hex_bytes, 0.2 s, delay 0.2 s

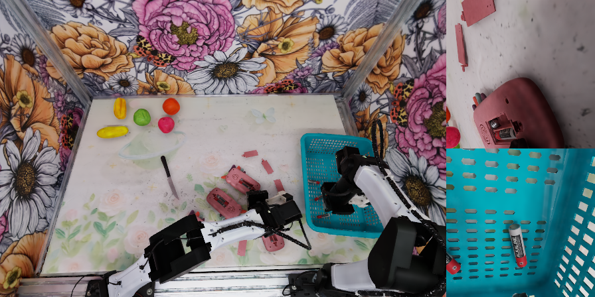R 350 777 197, -3 98 -19, 3 -19 -98, 0. L 112 810 264, -11 65 75, 11 76 -64, 0. Camera 843, 1 88 48, 100 -1 0

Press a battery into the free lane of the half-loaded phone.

8008008008007F37FFFFF800800800800800800FFF
